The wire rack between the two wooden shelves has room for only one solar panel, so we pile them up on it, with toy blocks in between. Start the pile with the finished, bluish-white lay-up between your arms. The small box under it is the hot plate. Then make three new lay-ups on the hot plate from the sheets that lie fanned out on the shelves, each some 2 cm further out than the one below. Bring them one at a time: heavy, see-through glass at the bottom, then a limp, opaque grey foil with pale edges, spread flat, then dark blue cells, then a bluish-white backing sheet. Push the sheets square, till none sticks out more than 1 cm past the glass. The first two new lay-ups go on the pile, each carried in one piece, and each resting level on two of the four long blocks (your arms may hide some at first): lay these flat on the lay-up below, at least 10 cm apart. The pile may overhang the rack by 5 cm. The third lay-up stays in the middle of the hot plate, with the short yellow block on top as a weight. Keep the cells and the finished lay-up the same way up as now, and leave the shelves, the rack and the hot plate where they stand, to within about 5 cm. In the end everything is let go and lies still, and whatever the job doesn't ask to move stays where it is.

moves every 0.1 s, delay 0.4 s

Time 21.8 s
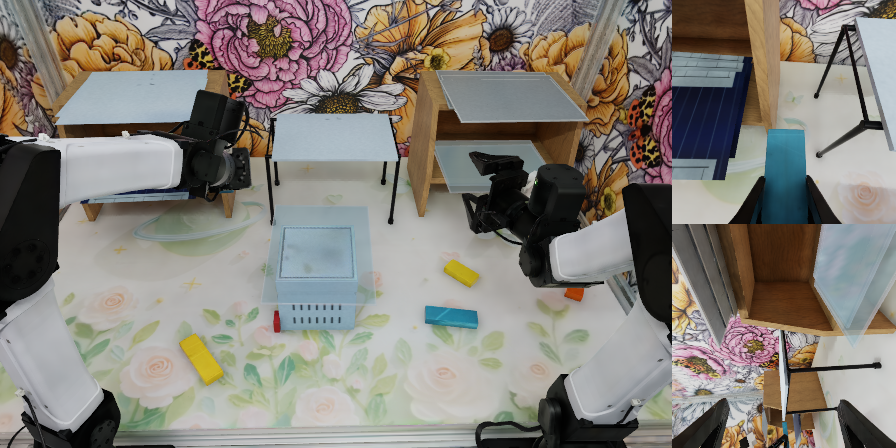C541 R560618417462509592501600491077 L452624423493560580599497511029

R549480518501529498505 L520474524500506501490
R548483521501527499500 L524477525500507501490
R547489524500525499500 L528481524499508501490
R544491524500523499500 L529484522499508501490
R537491520501518499500 L532491523498508501490
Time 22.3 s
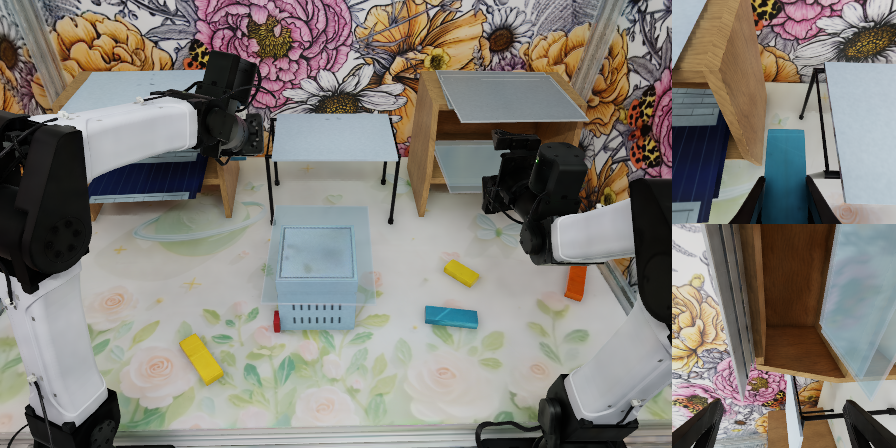C541 R571611424487509599501600491086 L459613435497559581600497506029

R533490515501515499500 L536498522497508501490
R529491511502512499500 L536500519497508501490
R528489509503512499500 L533508514497508501490
R527487508504511499500 L528512510496507501490
R526485507504511499500 L525511509497506501490
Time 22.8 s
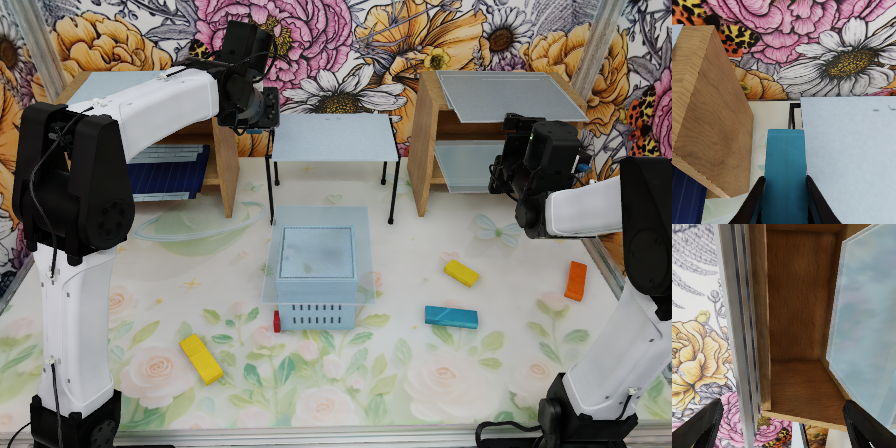C541 R577609433502510599500599490086 L465608446501559581600497501029

R525484506505510499500 L523508509499505500490
R525482504506510498484 L518508503499504500490
R524482503506510498484 L515505500500504500490
R524480502506510499491 L512502500501503499490
R523477502507510499500 L511503501502503499490
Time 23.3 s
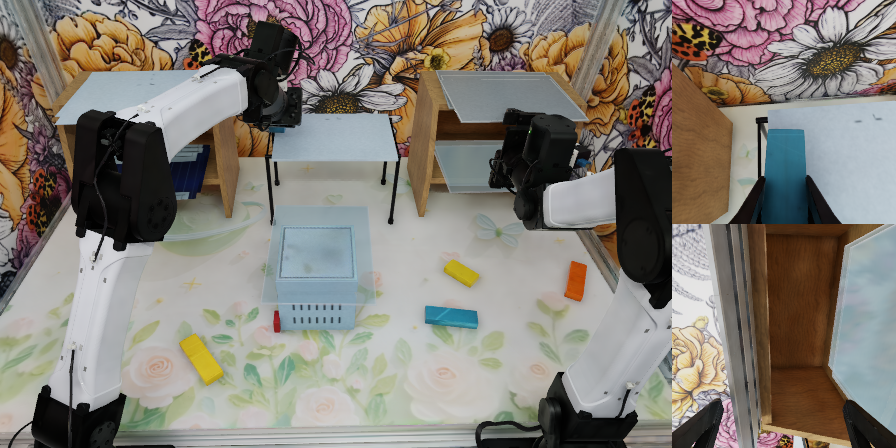C541 R579608437504510599499599490086 L475613455506562578600498494029

R523477501508510498500 L511505501502503499490
R523477501508510498500 L511507501501503499490
R523476500508510499500 L512503502502503499490
R523478500507510499500 L512499502503503499490
R523479500507510499500 L511500502503502499490
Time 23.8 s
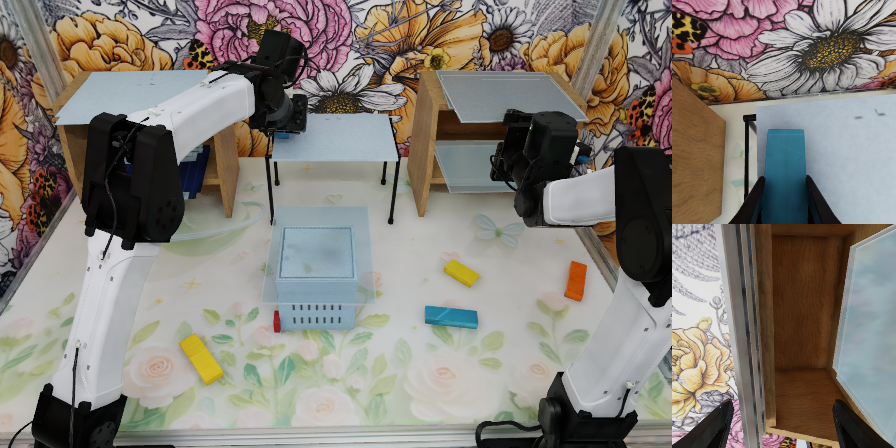C541 R579607438504509599499600491071 L477617455506564577600498493029

R523479500507510499500 L511500501502502499490
R523479500507510499500 L511498501502502499490
R523480500506510499500 L510497501502502499490
R523480500506510499500 L510497501502502499490
R521482500506509499500 L509497501
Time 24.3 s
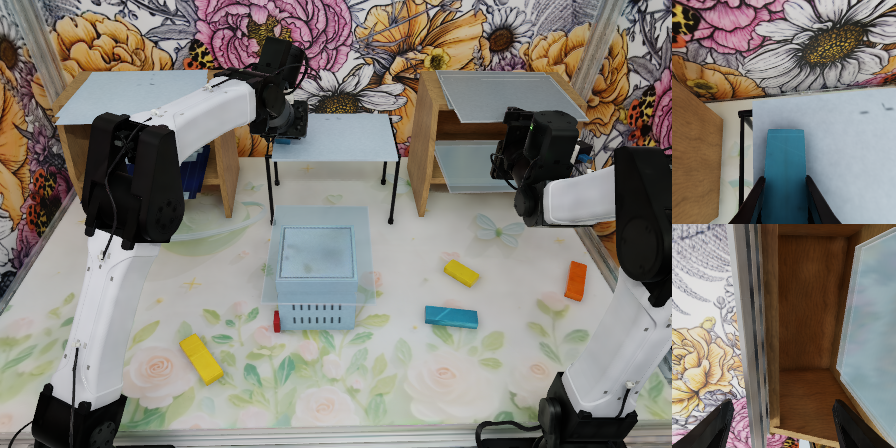C541 R579606438504508600499600492071 L477620455507564576600498493029

R515487499504507499500 L506498501
R508493499502504499500 L503499501
R503497499 L500498502
L499498501
hold
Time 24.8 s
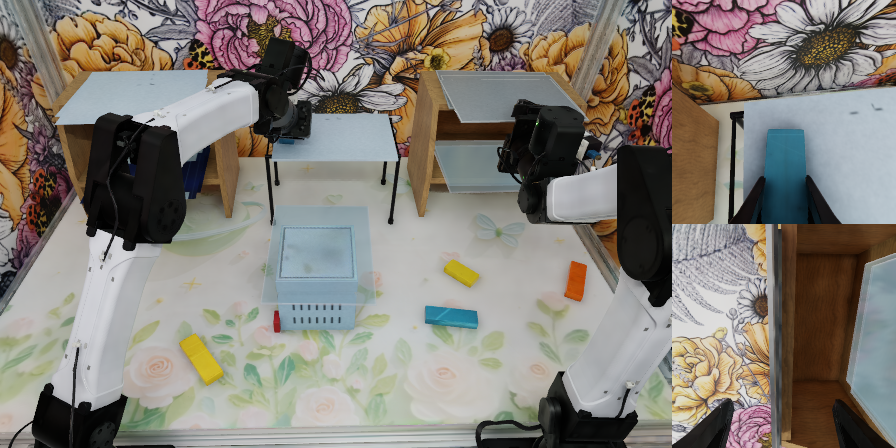C541 R583602438510503599499600497071 L480619455508563577600498491029

L499498501
L499498501
hold
hold
hold
L500498500
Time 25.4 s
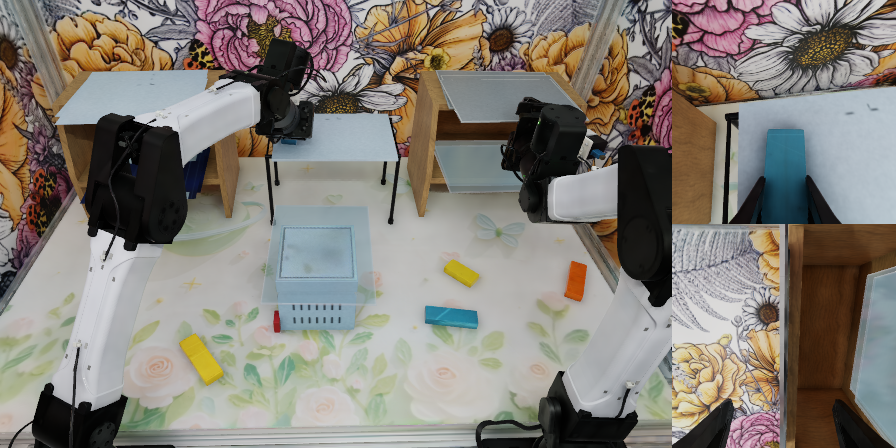C541 R585602438513502599500600498071 L480620455509563577600498490029

hold
hold
hold
hold
R500501500500500500460 L500500500500500500540
R500500500500500500460 L500500500500500500540
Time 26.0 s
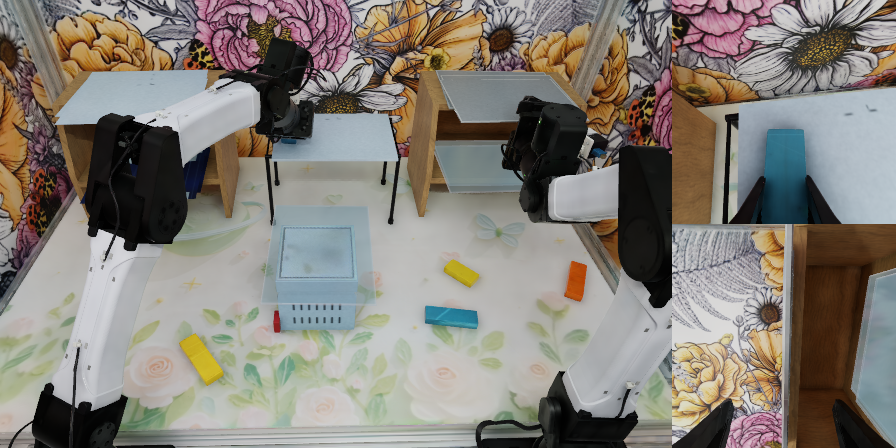C541 R585601438513502599500600498071 L480619456509563577600498490029

R501500500500500500460 L500499500500500500540
R500500500500500500469 L500500500500500500516
R500500500500500500478 L500486496500500500509
L499472492
L498474492
L493472486499497498500
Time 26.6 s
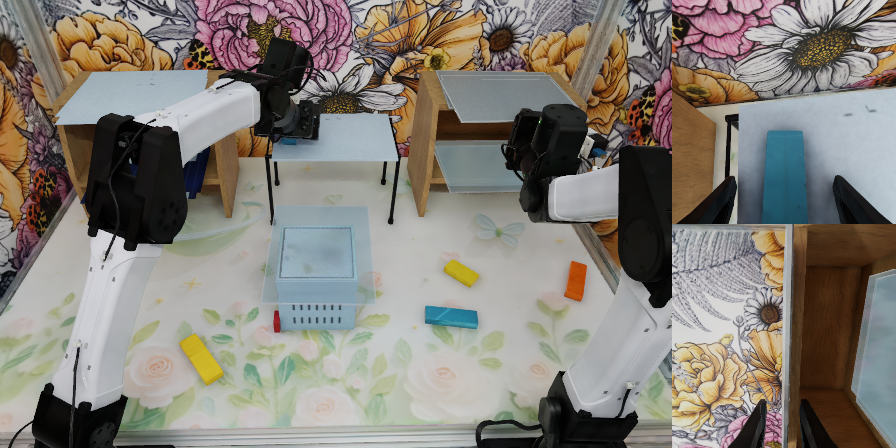C541 R585601438513502599500600498012 L480619456509563578600498490077

L489476478497495498500
L488475476497494497500
L481473472501489491500
L475476468505484486500
R500489491 L469486467507480482500
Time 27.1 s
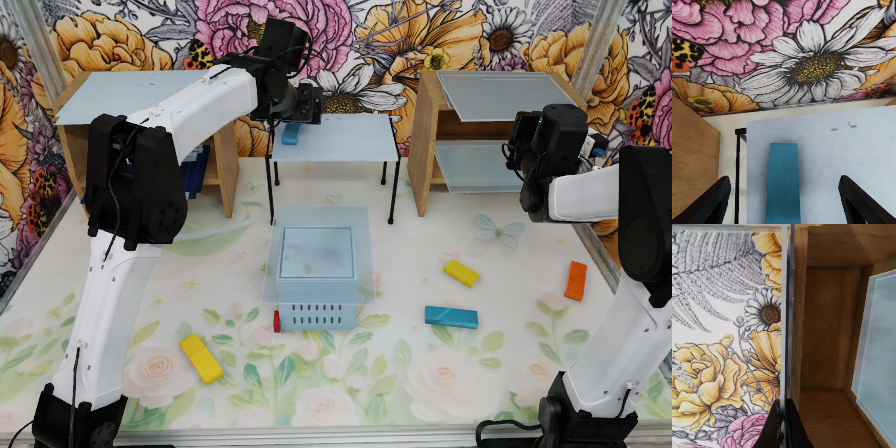C541 R585601438514501599500600499002 L480611456510561579599496491082

R500478481 L470488473511478479500
R500478482 L479485487512483483500
R501477478 L482485491512485484500
R502485478496500500499 L483484492512486485500
R502485475494500500499 L479488485510485485500
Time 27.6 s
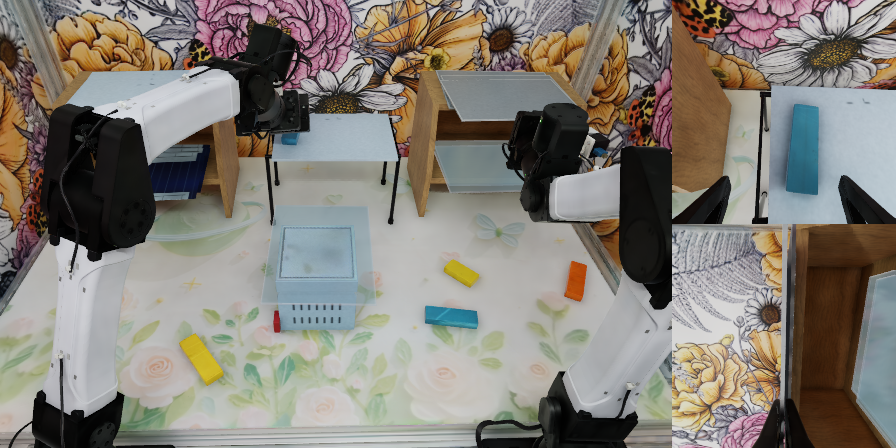C541 R585601438514502599500600498002 L474611445506563577599489501082

R501490481495499500499 L482485488509487488500
R496487481496495500499 L480485487510487486500
R492487481496491500499 L478488485511486485500
R488484479496488500499 L475494482510485485500
R478481477498482500499 L471494480511483482500
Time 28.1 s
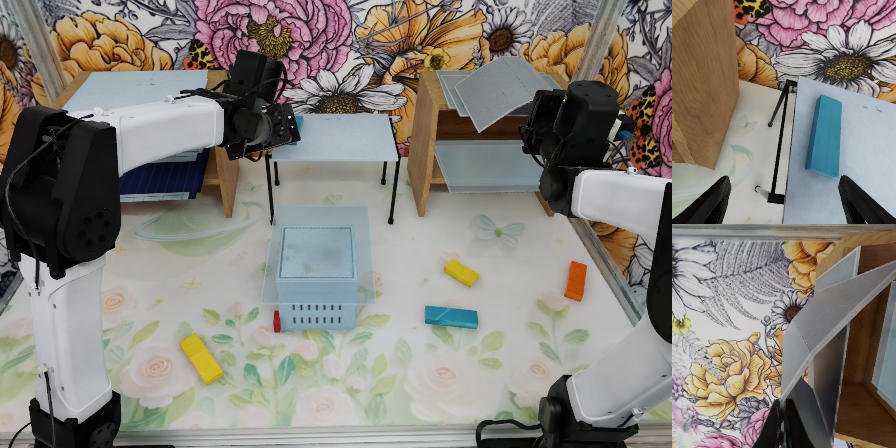C541 R586585427514498599500600502002 L468614439502556583594472517082

R469485477498477500499 L468495479513481480500
R460497478497473500499 L465497477514481478500
R455505479496472500499 L465497478515481478500
R462510485496477500499 L472492485514484481500
R461516484495478500499 L473492486514485482500
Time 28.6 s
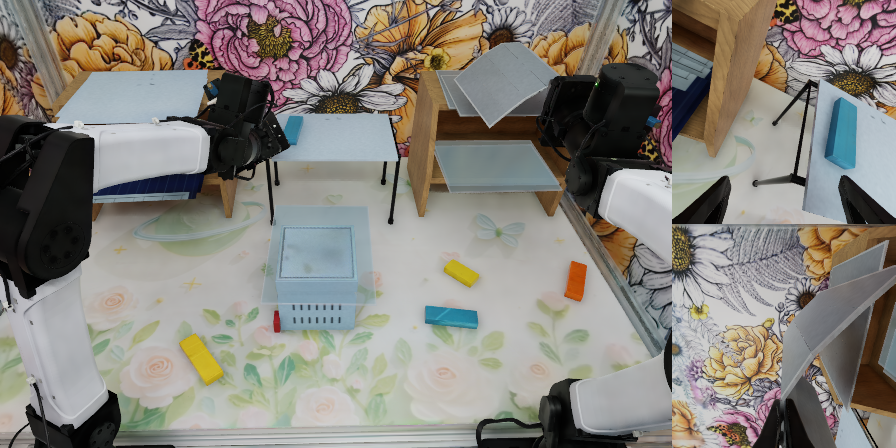C541 R583575418503497600500600503002 L463617432498550587586457527082

R459521483495477499499 L472493485515485481500
R464523484494480499499 L472495485513487484500
R460523482495478499499 L469497484513486482500
R457524480496476500499 L467497484515486481500
R464523484496479500499 L471497485513488483500
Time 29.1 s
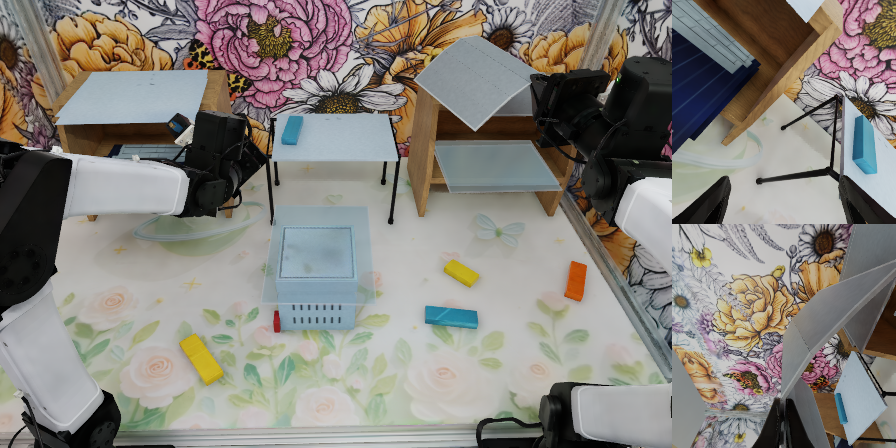C541 R571571409475496597500600504002 L453621424491541591570438535082

R462524483497478500499 L468498486514488482505
R461522481498476500499 L466496487516487480505
R467520484498480500499 L471495488514489484500
R465521482499478500499 L468497488515490483500
R463521480500477500499 L466496489517490481500
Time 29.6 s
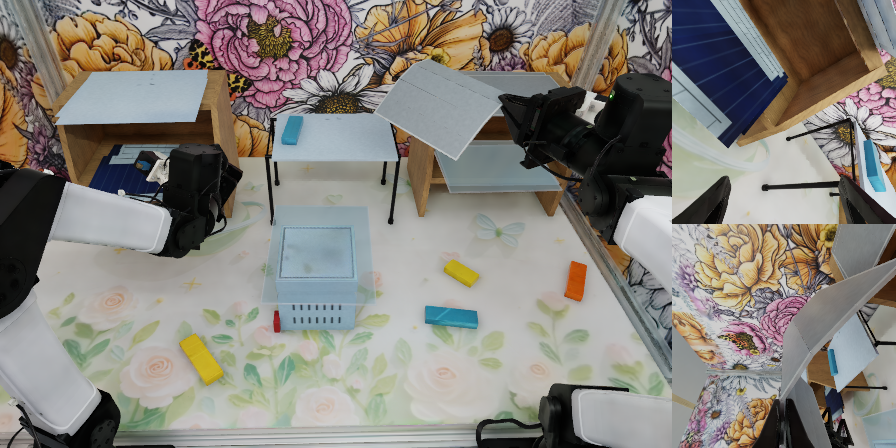C541 R559575402453499588501600501002 L444626418485533593553423536083

R469520483500480500499 L470499490514491484500
R468523482500479500499 L470503491514492483500
R467525482500478501499 L471506493515493482500
R470525485500481501499 L473508492513494485500
R469530484499480501499 L471509493513495484500
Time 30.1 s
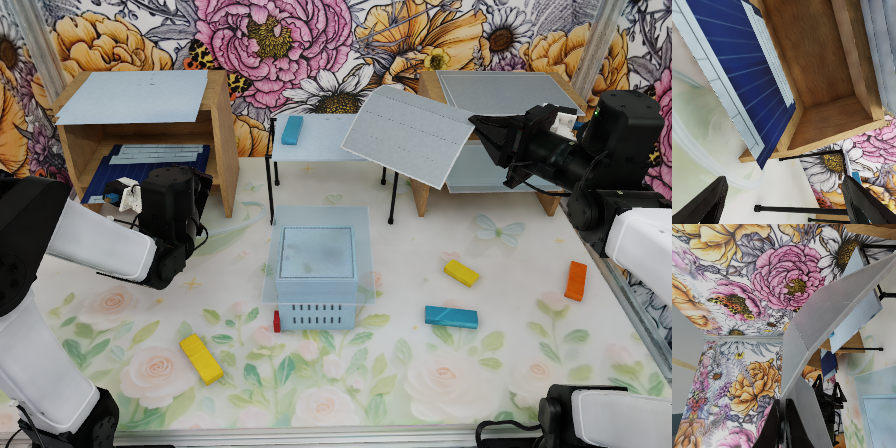C541 R548581396432501574500600500002 L431629414477523595533410529086

R469530484500479501499 L473505496516496483500
R471529485500481501499 L474504496515496484500
R470533486499481500499 L477504500514497487500
R469534487500481500499 L481498506514499488500
R468536487500480501499 L480497510513499489500
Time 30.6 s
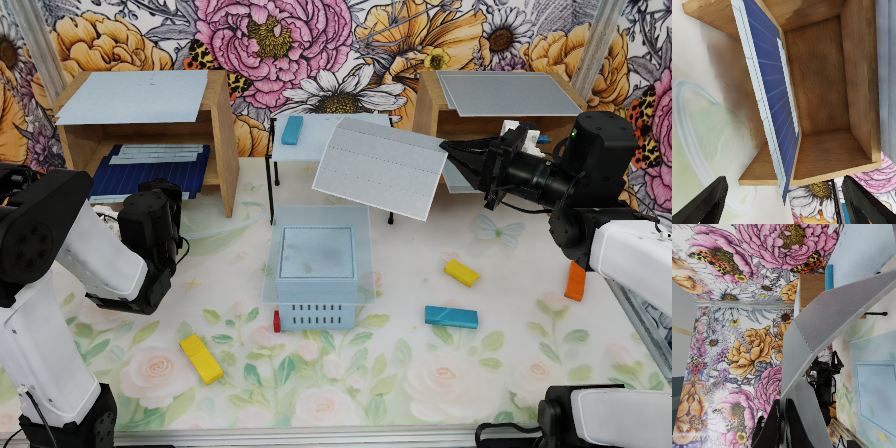C541 R538588390417500556500600501002 L420634413471514594515403519086

R471541489500482500499 L486493512510500492500
R474542490500484500499 L493489511508501495500
R475541491501485501499 L498490509506502497500
R481530492502489501499 L498495505503501498500
R488533492502492501499 L497500503
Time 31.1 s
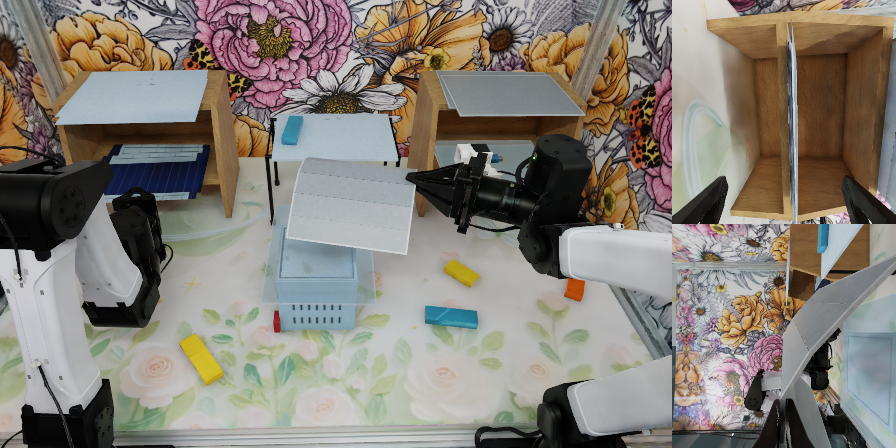C541 R526600387407501536500600499002 L410640415466508594501400509086

R493532492503495501499 L497501503
R495538493502496501499 L497502503
R495538492500496500499 L496504503
R496529492501497501499 L497506500498501498484
R496522491502497501499 L498506499498501498484
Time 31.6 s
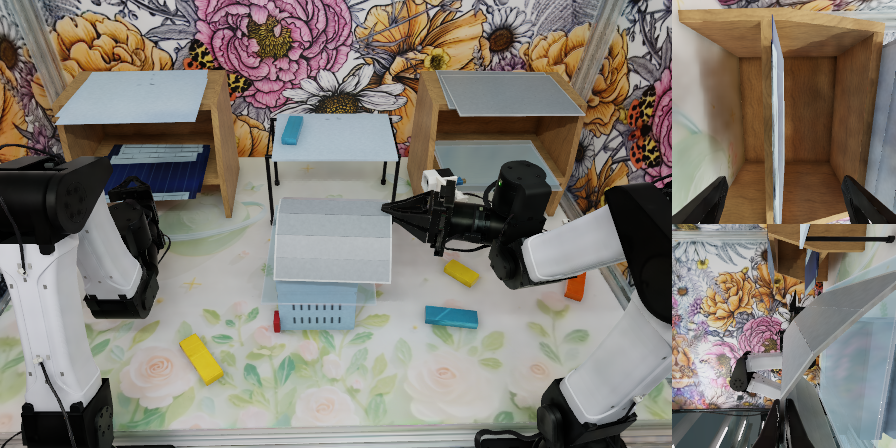C541 R519614387403501523500600499002 L409636419467502594499400502086

R497520491 L498507498498501498491
R497519491 L499507498
R497517491 L498507498
R498517491 L498505497
R498518490497498500499 L498505497
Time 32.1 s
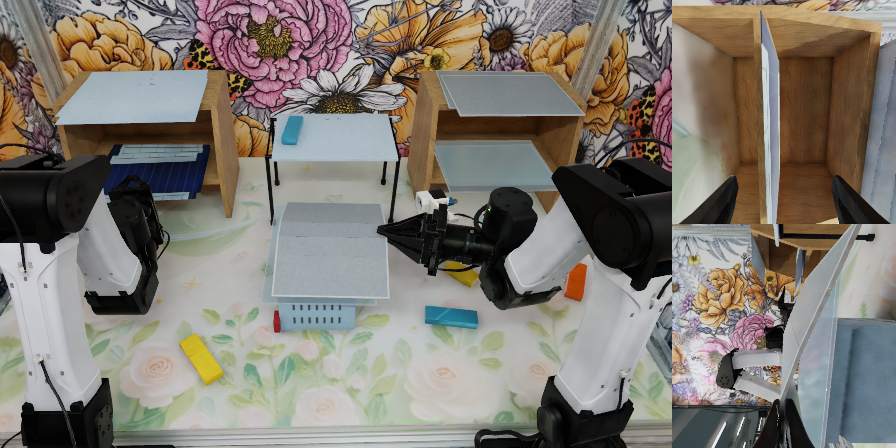C541 R519625387402500521500600500002 L408635421467501594499400500071

R498520490497498500499 L499505497
R498519491496498499499 L500504497
R498515491496498499499 L500504497
R498511491497498499499 L500503498
R498511491497498500499
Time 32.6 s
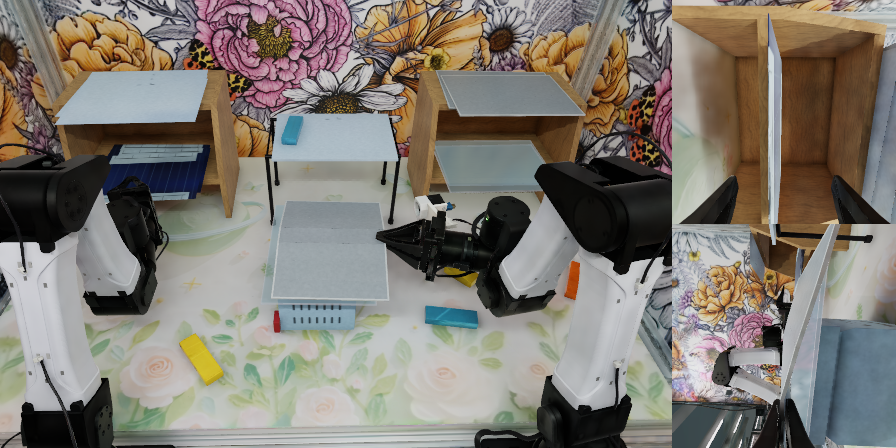C541 R519628387402499521499600503002 L408636421468501595497400501071

R498511491497498500499
R498511491496499499499
R498510492495499499499
R498506495497499500499
R499503499
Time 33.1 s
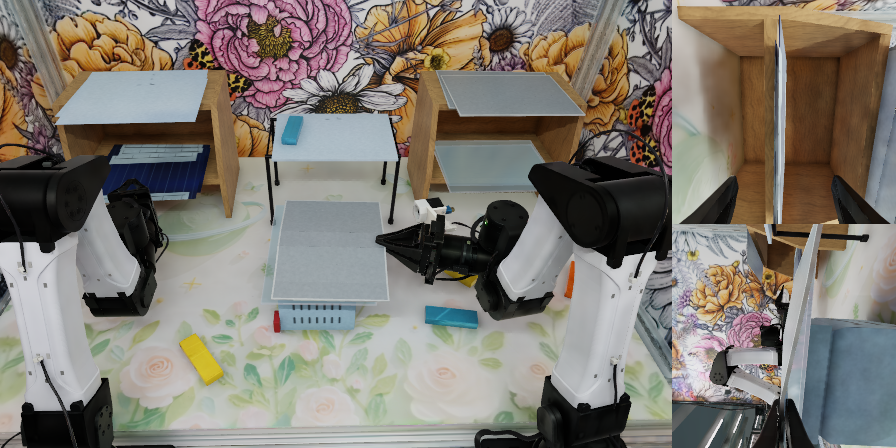C541 R519630387402499520499600504002 L408637420468503595497400502071

R500502500
hold
hold
hold
R500500500500500500519
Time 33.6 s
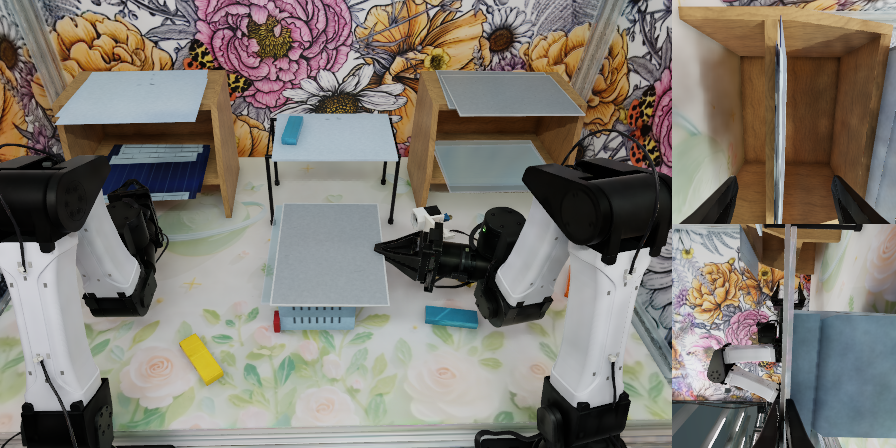C541 R518632385402500519500600501002 L408637420468503595497400502071

R500500500500500500519
R514501500500499500514
R525501501
R529501501500498499500
R521500505500502499500
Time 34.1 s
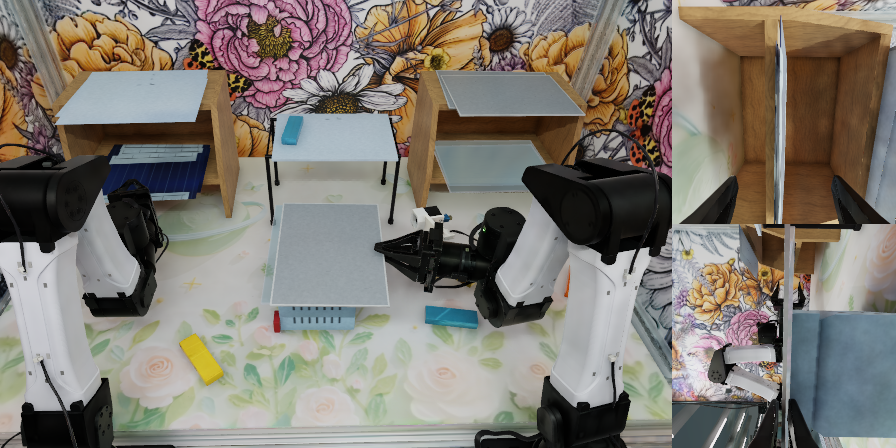C541 R518632385402500519500600500013 L408637420468503595497400502071

R507500506500503500500
R501499505501503500481
R500499504501503500481
R494499504501503500494
R489499504501503500500
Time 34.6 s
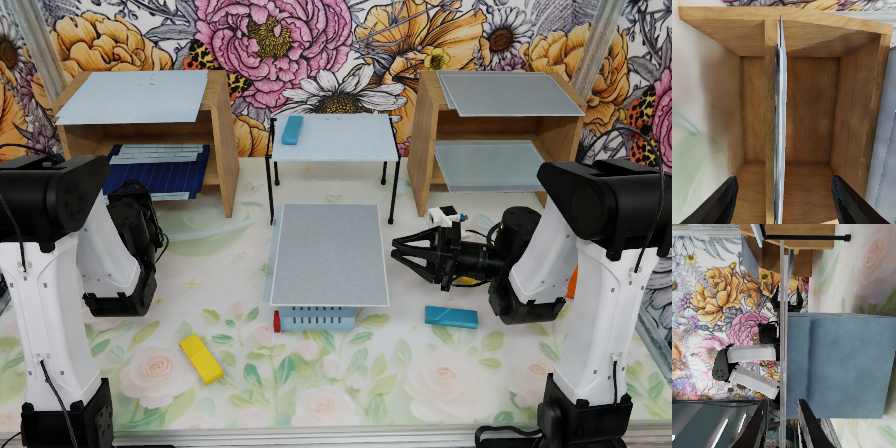C541 R525633386402500520500600499020 L408637420468503595497400502071

R487499504501503500500
R492499505501504500500
R495499507501505500500
R495499507501505500500
R493498506501505500500
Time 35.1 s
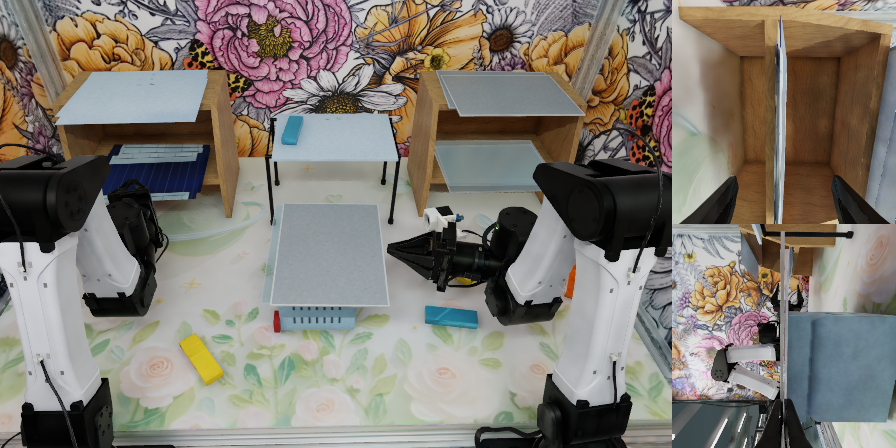C541 R523633385402500519500600499000 L408637420468503595497400502071

R492498506501504500500
R493498506501505500500
R496498507501505500500
R499498507501504500500
R501499506501504500500
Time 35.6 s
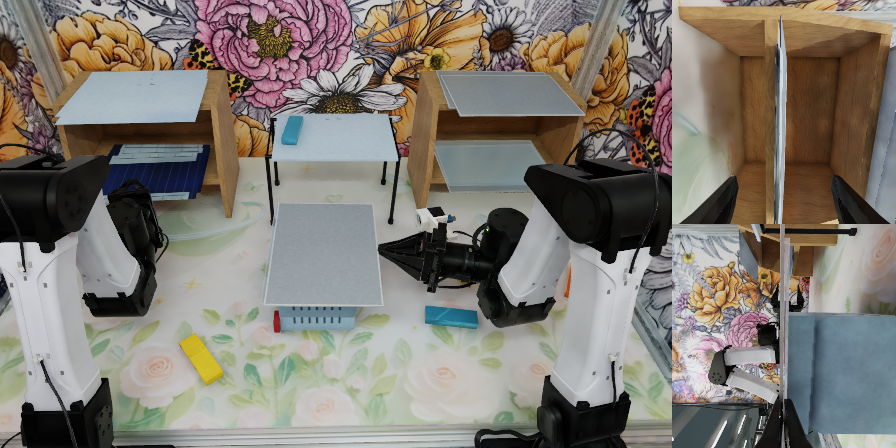C541 R519633385402500520500600499000 L408637420468503595497400502071

R501499506501503500500
R501499505
R501498505
R501499504
R500499503
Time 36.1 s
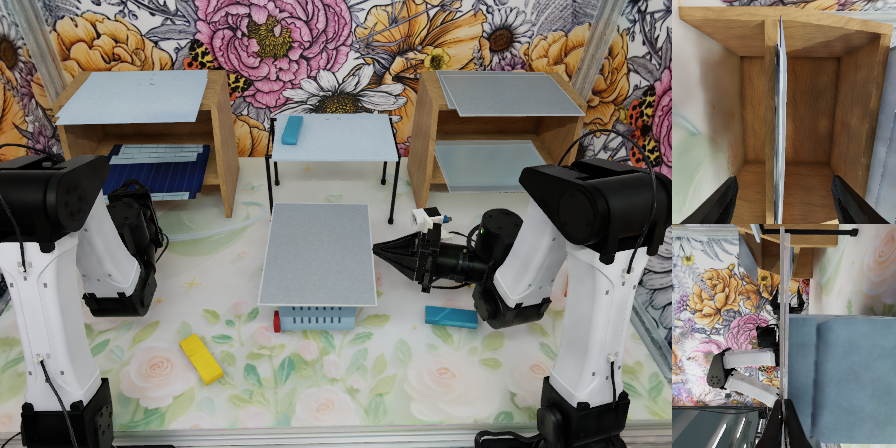C541 R518633386402500522500600499000 L408637420468503595497400502071

R500499503
R500499502
hold
hold
hold
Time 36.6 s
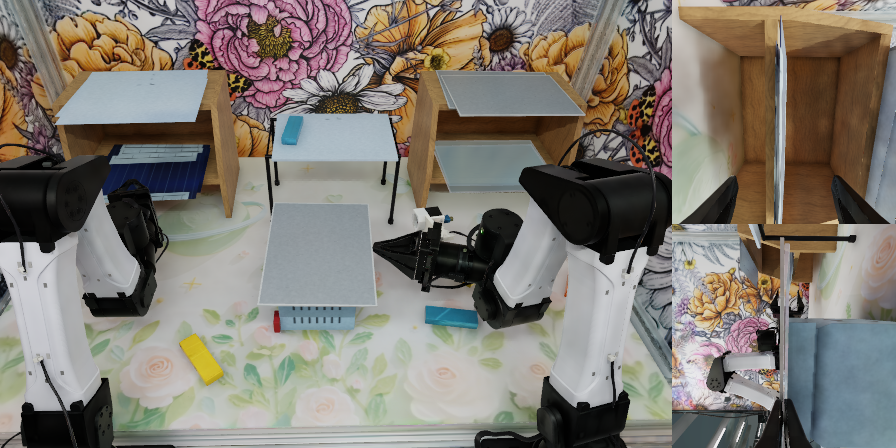C541 R518633387403500524500600499000 L408637420468503595497400502071

R511498498501500499514 L499499500500499500460
R522498495502500498506 L498500500500499500460
R524501492506499494506 L498500500500499500460
R524504489511498490500 L499499500500500500468
R515508487514496488508 L499499500500500500478
R511514486514495486505
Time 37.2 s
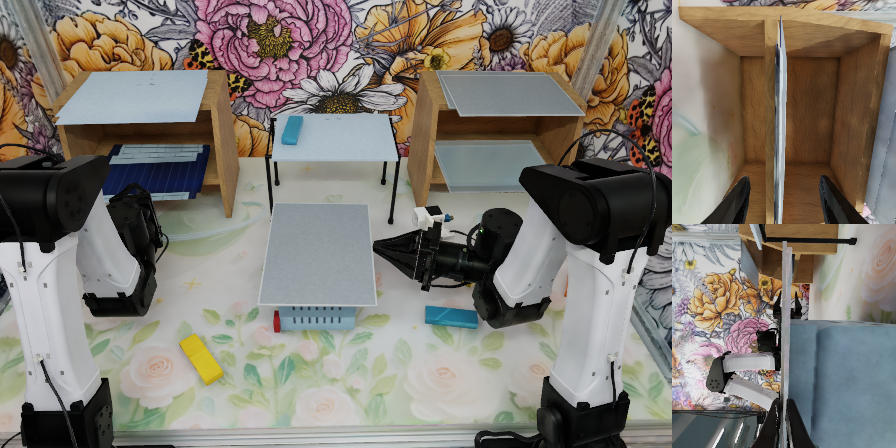C541 R519633387403500525500600500006 L408637420468503595497400502043

R509519487514495486509
R509519487514495486506
R510518488515495487510
R511515489516494487507
R511513490517494487510 L498492490499501500498
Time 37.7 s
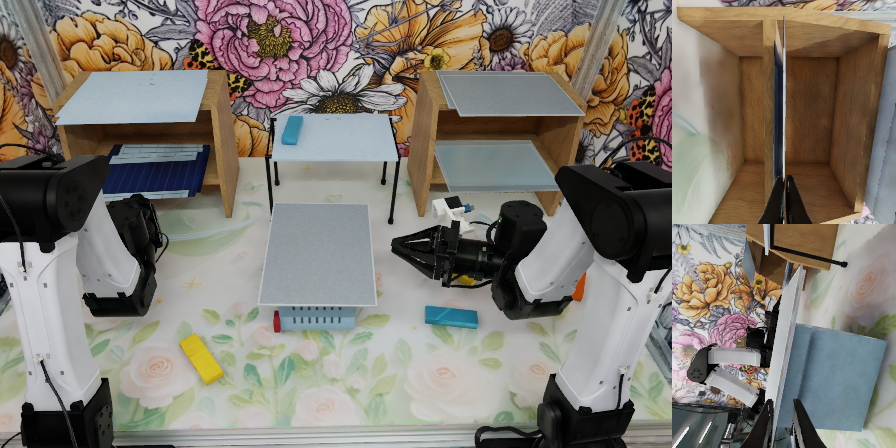C541 R525632387404505526510598516012 L408637420468503595497400502004

R511511490518493488507 L497482480500503500498
R510509490516493489510 L495478469500507500498
R509509490514493491507 L496476465502511500498
R508507491512493492500 L498480464501514500498
R508506491513493491507 L506485463500520500498
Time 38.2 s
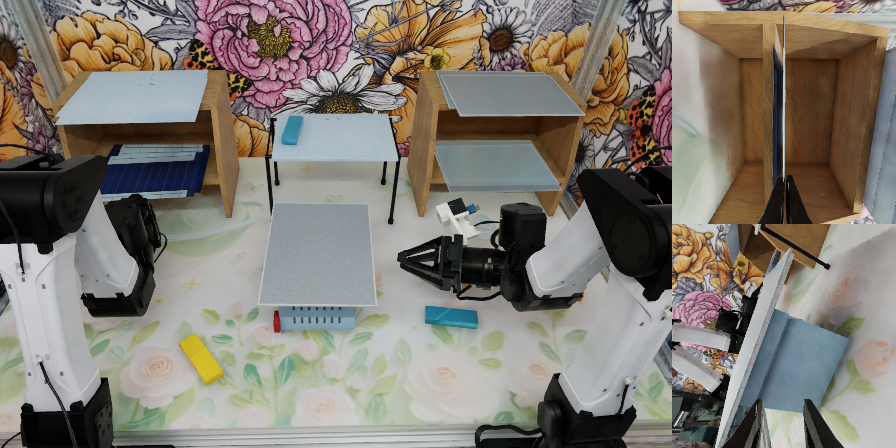C541 R529639384405518525527589538029 L407636418467503594497400503003

R509505491514493491507 L513485463500525500498
R508502491511494493500 L517491473500523500498
R509504491511494492506 L527495479499526500498
R510505491512493491506 L535500481498529501498
R511506491514492490510 L541500480498531501498
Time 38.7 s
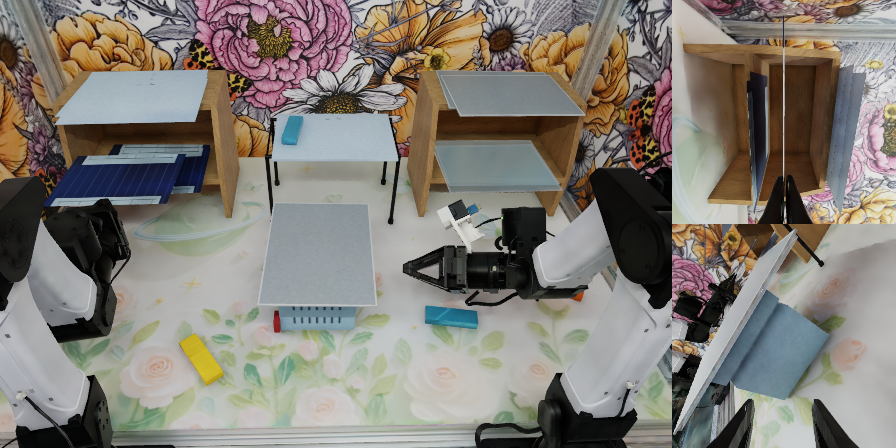C541 R531643382406526523535576555042 L401627402476501597497400501003

R512506490515492489507 L544497480499532501498
R512507488515491488510 L549498482499533501498
R513508488515490488506 L549499481499533501498
R513507488515489489509 L549500479499532501498
R514507488514489489506 L548498478500532500498
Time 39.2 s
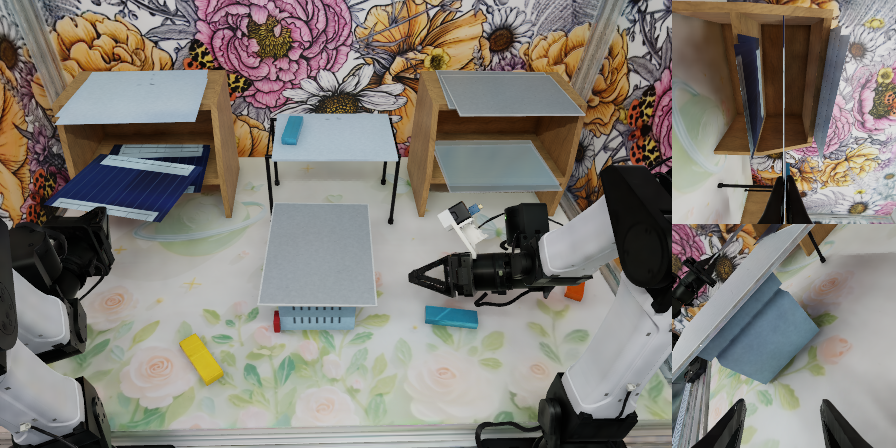C541 R535646381408533521538560570054 L407623393502501600497400501003

R514508486512488489510 L548497477500531500498
R514509484511488490507 L547497477500531500498
R514509484510487490509 L548497479500531500498
R514509483509487491506 L549496480501531500498
R514508483509486491508 L550496484501531500498
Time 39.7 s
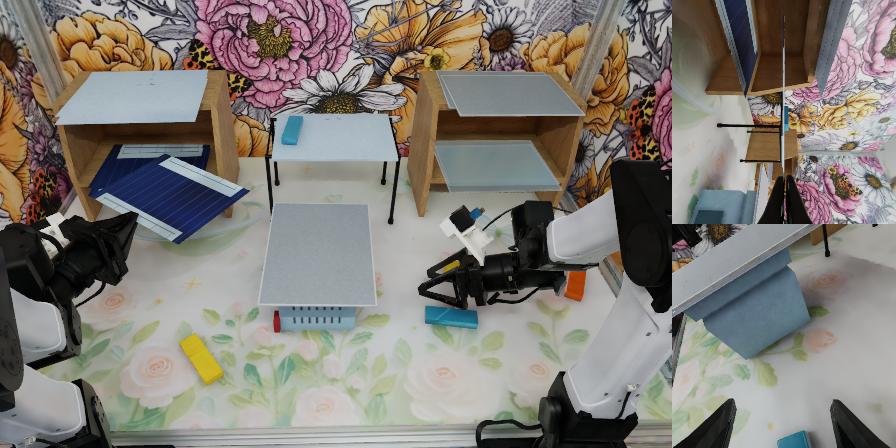C541 R539648380411542520537538585067 L421621388534500594497400501003

R515507482509486492505 L548495487502530500498
R515511482508486492508 L548493493503529500498
R515514481508486492505 L547492496505529500498
R510522483504489495500 L548493501506528500498
R506528485502492498500 L547495504506527500498
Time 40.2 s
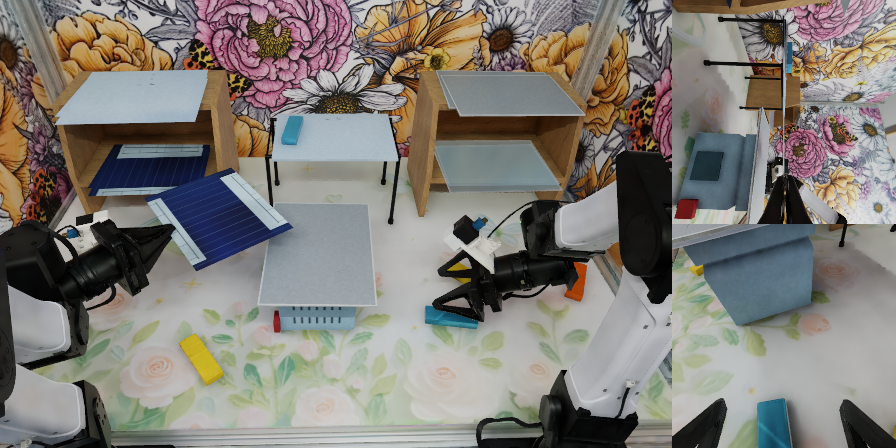C541 R545652378416553516526512596082 L440621381567501574497400504003

R502522487498495500500 L534494504506519500498
R501516489497498501500 L530498505506517500498
R500509489496500502500 L528503505505515500498
R499508488495501503500 L528508508504515500498
R498507487494502504500 L524506505504513500498
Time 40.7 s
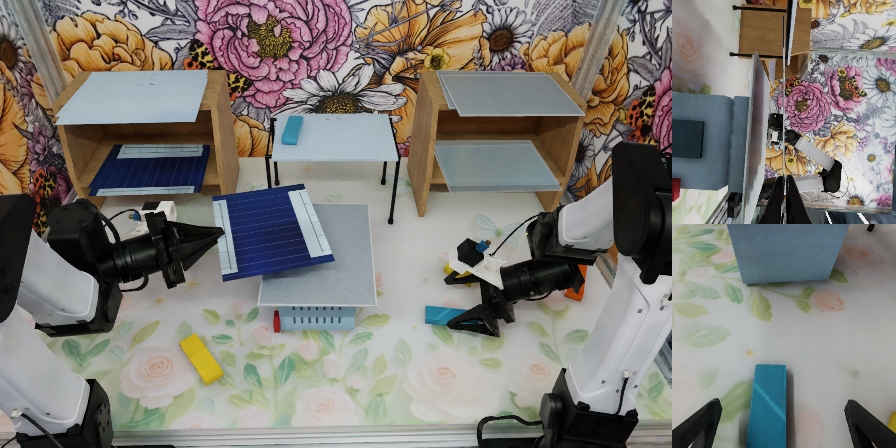C541 R550660376420559511511497599089 L458623382589501546498400506003

R498506486493502504500 L516506503505509500498
R498504487493502504500 L510507502505506500498
R498502487492502504500 L508509501504505500498
R498502487492502504500 L507508500504505500498
R498503487492502504500 L507506500505504500498
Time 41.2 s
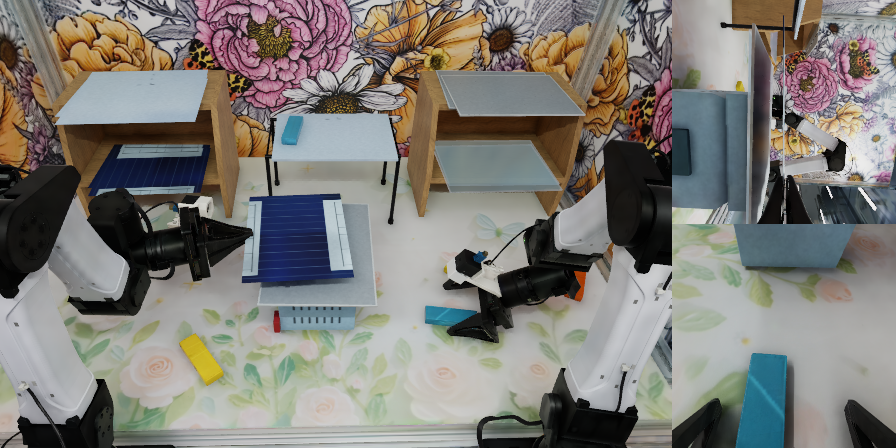C541 R551664376421560511508492599089 L468626385595501531499400506003

R498503487492502504500 L507505500506504500498
R498503487492502504500 L507506501505504499498
R498503488493501502500 L507507501505504499498
R498503490494501501500 L506504501505504500498
R499502494497500500500 L506501499503503500498
